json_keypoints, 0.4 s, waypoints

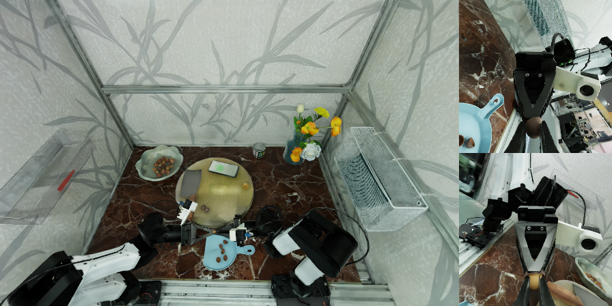R 150 -12 183, -5 100 5, 87 2 49, 11. L 147 15 187, 4 -100 -8, -47 -9 88, 15. Camera -112 -62 888, 67 -1 -75, -3 -100 -2
{"right": {"points": [155.6, -131.9, 177.7, 136.4, -12.4, 175.4, 163.8, -11.9, 190.8]}, "left": {"points": [142.9, 135.0, 196.6, 139.1, 13.9, 202.4, 155.5, 17.0, 171.8]}}

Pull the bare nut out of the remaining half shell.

{"right": {"points": [155.9, -131.5, 178.2, 141.5, -11.9, 178.7, 159.1, -11.5, 188.5]}, "left": {"points": [140.2, 156.4, 196.5, 140.1, 36.0, 196.0, 149.6, 37.8, 178.5]}}
